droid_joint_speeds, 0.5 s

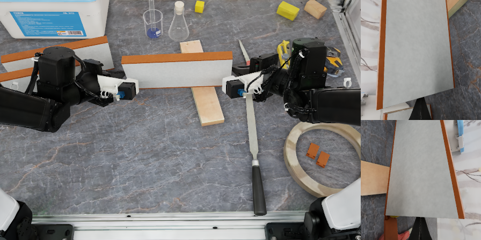R joints 6 89 35 25 -36 -88, 378 -161 113, 63 66 -41, 52 3 85, 0. L joints -15 97 33 38 23 78, 383 124 88, 67 -61 -41, -54 -2 -84, 0. Camera -119 -8 727, 50 -2 -87, -1 -100 2

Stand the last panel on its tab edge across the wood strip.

[0.06, 0.01, -0.10, -0.04, 0.17, -0.07, 1.00, 0.04, 0.31, -0.19, 0.52, 0.01, -0.07, 1.00]
